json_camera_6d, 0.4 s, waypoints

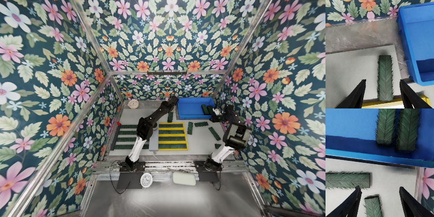R 508 108 938, -10 23 97, 99 -9 12, 63. L 75 2 955, 8 4 100, 99 11 -8, 58. Camera 898, 0 -63 -77
{"right": {"position": [0.508, 0.108, 0.938], "rotation": [-0.114, -0.970, 0.216, 0.988, -0.089, 0.122], "gripper": 0.063}, "left": {"position": [0.075, 0.002, 0.955], "rotation": [0.112, -0.993, 0.035, 0.991, 0.109, -0.081], "gripper": 0.058}}

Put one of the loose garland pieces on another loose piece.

{"right": {"position": [0.516, 0.185, 0.864], "rotation": [-0.247, -0.961, 0.122, 0.955, -0.221, 0.195], "gripper": 0.064}, "left": {"position": [0.075, 0.002, 0.955], "rotation": [0.112, -0.993, 0.036, 0.991, 0.109, -0.081], "gripper": 0.058}}
